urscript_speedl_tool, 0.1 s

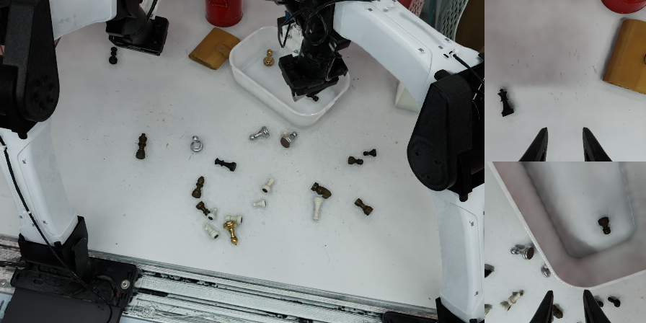R 117 606 485, -5 99 11, 93 0 38, 29. L -186 629 630, 5 89 46, 97 6 -22, 36. Camera 717, 0 87 49, 100 -1 0

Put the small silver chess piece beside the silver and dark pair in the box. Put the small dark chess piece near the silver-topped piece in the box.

speedl(in_tool([-0.117, -0.077, 0.022, 0.01, -0.10, 0.66]), a=5) # right
rq_move(156) # right
speedl(in_tool([-0.035, -0.073, 0.021, 0.08, -0.04, -0.25]), a=5) # left
rq_move(150) # left
